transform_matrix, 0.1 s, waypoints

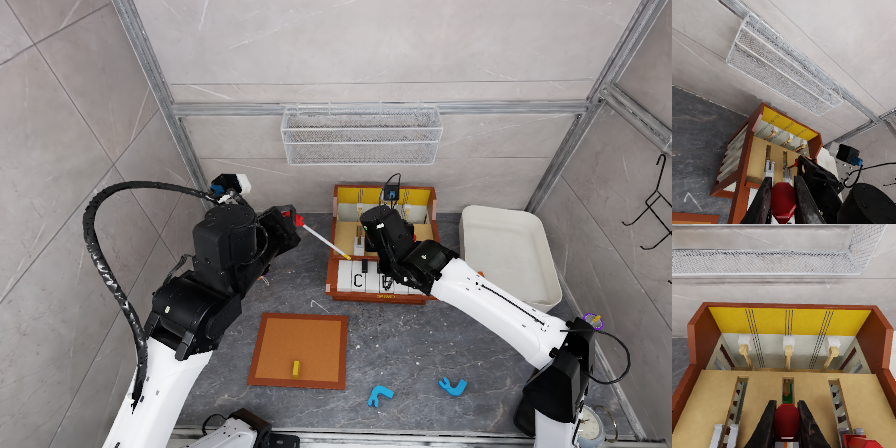R 431 30 308, 92 2 -40, 3 -100 1, 16. L 292 222 468, 94 -20 -26, 0 -79 61, 17. Camera -102 92 877, 67 7 -73, 8 -100 -2
right matrix: 0.399 0.029 0.916 0.431 0.023 -1.000 0.022 0.030 0.916 0.012 -0.400 0.308; gripper: 0.016
left matrix: 0.327 0.003 0.945 0.292 0.581 -0.789 -0.199 0.222 0.745 0.614 -0.260 0.468; gripper: 0.017

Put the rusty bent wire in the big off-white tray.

right matrix: 0.296 0.025 0.955 0.448 0.010 -1.000 0.023 0.031 0.955 0.002 -0.296 0.318; gripper: 0.000
left matrix: 0.329 -0.003 0.944 0.292 0.578 -0.790 -0.204 0.222 0.747 0.613 -0.258 0.468; gripper: 0.000
